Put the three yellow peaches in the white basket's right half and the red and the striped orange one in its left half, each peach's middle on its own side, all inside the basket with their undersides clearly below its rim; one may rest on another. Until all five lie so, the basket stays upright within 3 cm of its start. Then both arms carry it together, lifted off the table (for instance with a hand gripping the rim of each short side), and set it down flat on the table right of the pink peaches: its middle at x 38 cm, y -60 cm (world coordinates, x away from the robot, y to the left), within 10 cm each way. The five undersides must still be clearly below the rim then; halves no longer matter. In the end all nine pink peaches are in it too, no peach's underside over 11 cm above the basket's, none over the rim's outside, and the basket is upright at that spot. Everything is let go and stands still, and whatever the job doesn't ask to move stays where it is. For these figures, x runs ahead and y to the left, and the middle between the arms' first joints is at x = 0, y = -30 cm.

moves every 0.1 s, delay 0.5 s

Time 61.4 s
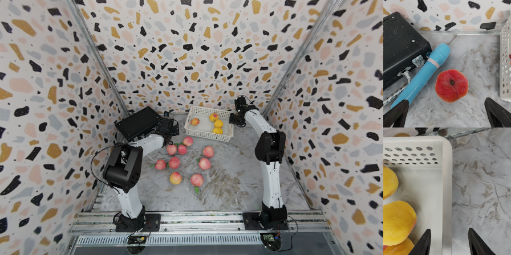C551 R577676411502590544599505484047 L466672393492560580600505506095

R496473501506501503500 L499506500
R496473501506500503500 L499505500
R497475500505500502500 L499506500
R498481500504500502500 L499506500
R498490500 L499505500
R498494499 L499505500
R499494499 L499505500
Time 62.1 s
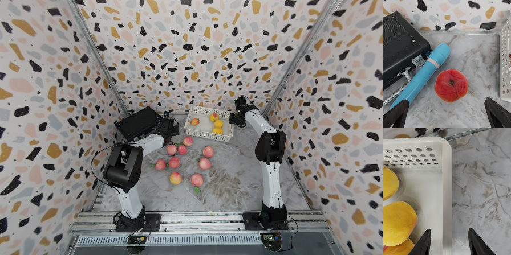C551 R577675411502590544598506483047 L466673393491560580600506507095

R499494499 L499506500
R499494499 L499506500
R499493499 L500505500
R499493499 L500504500
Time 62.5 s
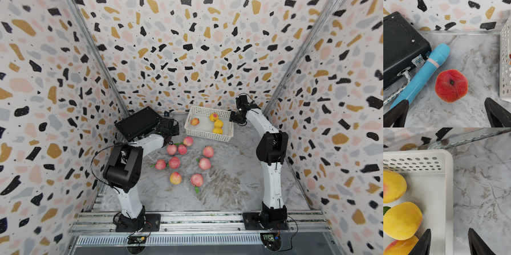C551 R577671412501588547598508483047 L466673393491560580600506507095

R499494499 L500504500
R499493499 L500503500
R499494499 L500503500
R499494499 L500503500
R499494499 L500503500
R499493499 L500503500
R499494499 L500503500
R499494499 L500502500
R499493500
R499493500
R499493500
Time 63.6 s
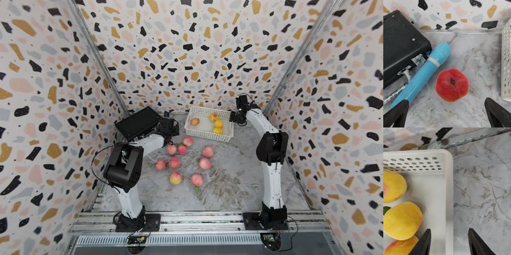C551 R577671412501588547598508483047 L466673393490560579600506507095

R499493500
R499493500 L500507505
R499492500 L501515508
R499493500 L501527514
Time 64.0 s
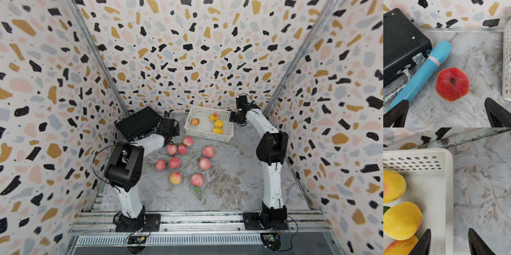C551 R577672412501588547598508483047 L466674393490561579599506508095

R499493500 L500532518
R499493500 L499530521
R499493500 L499526523504501499500
R499493500 L498518522505501499500
R499493500 L497513521505501498500
R499494500 L496507517505501498500
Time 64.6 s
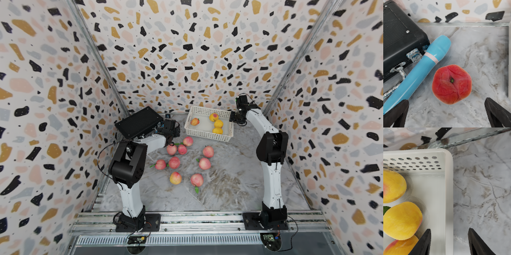C551 R577671412501588547598508483047 L467681395489563577599508508095

R499494500 L496504514504502499500
R499494500 L498500510504502499460
R499495500 L498497508503502499460
R499496500 L498496506503502499472
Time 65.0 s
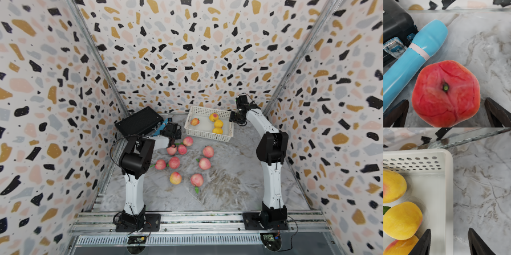C551 R577671412501588547598508483047 L467693399488564576599508508095

R499496500 L498496505502502500481
R499496500 L498497505502502500481
R499496500 L497497505502502500481
R499496500 L498480505
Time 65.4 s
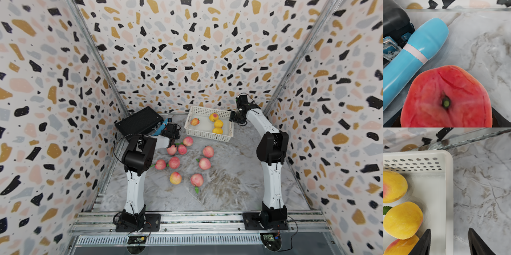C551 R577671412501588547598508483047 L467696402489563577599507509071

R499496500 L498463505
R499496500 L501442505503504501490
R499497500 L504424505504506501490
R500498500 L512415507506513503490
L520418509507518506490
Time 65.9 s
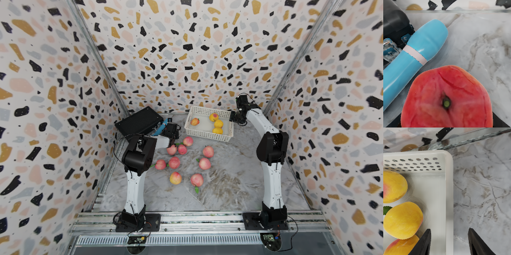C551 R577671412501588547598508483047 L467695402489562577599507509067

L525438507505521508490
L528456505503522509490
L535467505503523509490
L541470507504523509490
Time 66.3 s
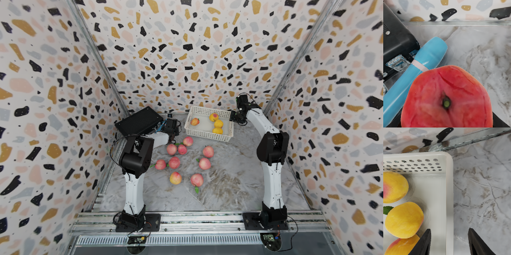C551 R577670412501588548598509483047 L468684404490562578599508507067

L544476511505523508490
L545486513505523509490
L544502513503522509490
L544510512502522510490
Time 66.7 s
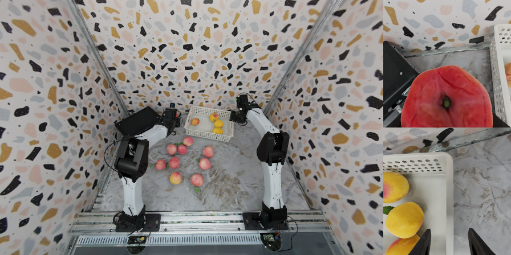C551 R577670412501588548598509483047 L473666408498556583599514493067

L544512513503522509490
L545510513504522509490
L544510513505522508490
L543512513506523508490
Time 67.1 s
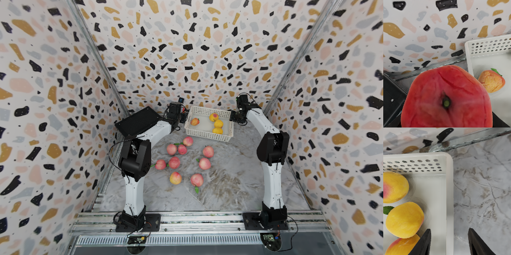C551 R577670412501588548598509483047 L486657412511551585594522475067

L541517511506523508490
L540519511506523508490
L539520512507522507490
L539519512507522506490
